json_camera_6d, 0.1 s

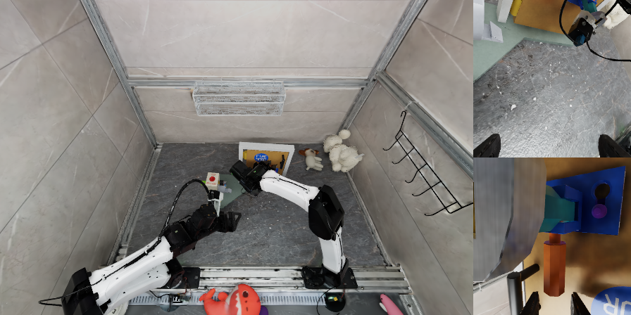R 161 33 858, 60 -42 68, -78 -48 40, 28. L -27 232 768, 60 -6 80, 79 -10 -60, 83. Camera 901, 0 -64 -77
{"right": {"position": [0.161, 0.033, 0.858], "rotation": [-0.155, 0.768, 0.621, -0.783, -0.479, 0.397], "gripper": 0.028}, "left": {"position": [-0.027, 0.232, 0.768], "rotation": [-0.120, -0.993, 0.011, 0.792, -0.103, -0.602], "gripper": 0.083}}

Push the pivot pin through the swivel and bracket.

{"right": {"position": [0.159, 0.032, 0.855], "rotation": [-0.166, 0.759, 0.630, -0.788, -0.486, 0.378], "gripper": 0.029}, "left": {"position": [-0.027, 0.232, 0.768], "rotation": [-0.121, -0.993, 0.010, 0.793, -0.103, -0.600], "gripper": 0.083}}
